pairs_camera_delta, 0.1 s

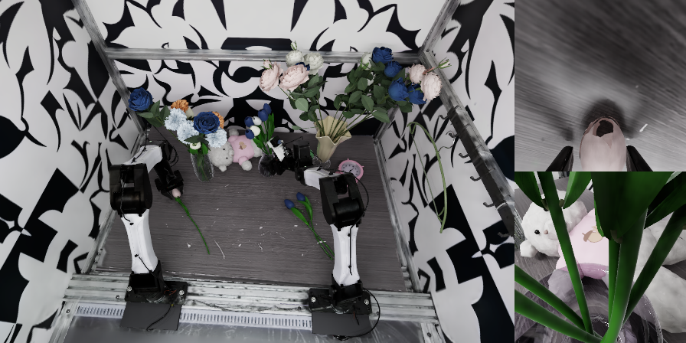R 47 -56 1132, -71 -22 67, 62 -64 45, 67. L -337 93 1119, 13 71 69, 88 -41 26, 38. Camera 997, 0 -57 -83

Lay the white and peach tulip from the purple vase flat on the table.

R: position x=+0 y=+0 z=+0 rotation rx=+0.0 ry=+0.1 rz=+0.1 grip=-4 | L: position x=+0 y=+1 z=-2 rotation rx=-0.4 ry=-0.1 rz=-0.2 grip=+1
